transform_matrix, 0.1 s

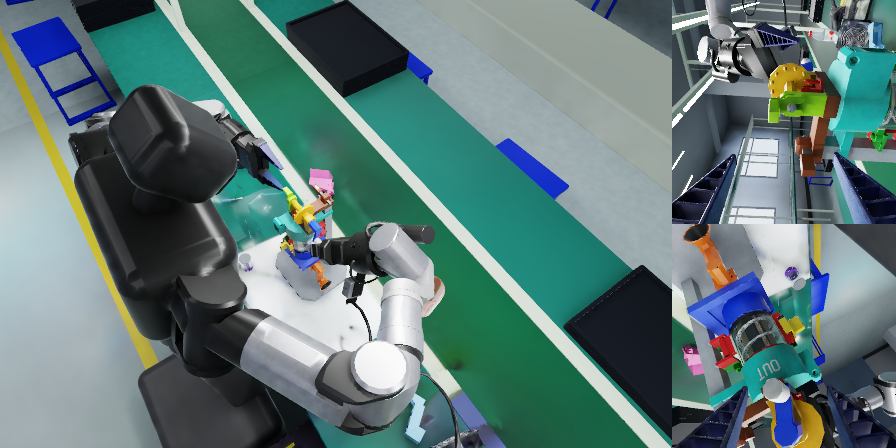R 275 -90 324, -24 65 -72, -90 14 42, 62. L 290 121 349, 14 -99 1, -7 -2 -100, 77. Camera 26 -536 1228, 29 45 -84, 83 -55 0
right matrix: -0.373 -0.897 -0.239 0.275 -0.748 0.138 0.649 -0.090 -0.549 0.421 -0.722 0.324; gripper: 0.062
left matrix: -0.987 -0.072 0.143 0.290 -0.142 -0.023 -0.990 0.121 0.075 -0.997 0.013 0.349; gripper: 0.077

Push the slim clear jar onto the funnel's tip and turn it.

right matrix: -0.336 -0.913 -0.234 0.257 -0.765 0.119 0.633 -0.099 -0.550 0.391 -0.738 0.298; gripper: 0.061
left matrix: -0.964 -0.130 0.233 0.297 -0.230 -0.041 -0.972 0.129 0.136 -0.991 0.010 0.340; gripper: 0.103
